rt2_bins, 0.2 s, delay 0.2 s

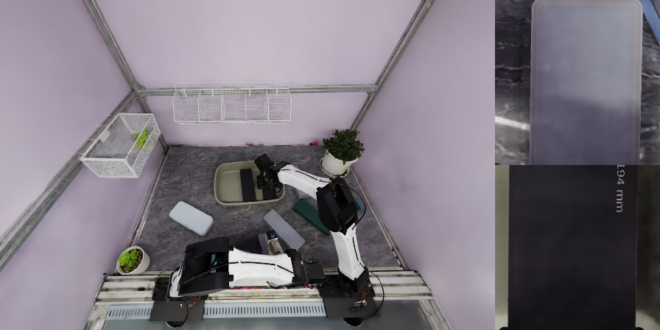R 435 -53 42, 38 -1 -92, 4 -100 3, 68. L 86 -41 41, 40 10 -91, 23 -97 -1, 88. Camera -53 57 795, 63 0 -77, -1 -100 -1

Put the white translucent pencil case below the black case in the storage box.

0 128 128 126 129 127 127 26 128 128 125 128 129 127 117
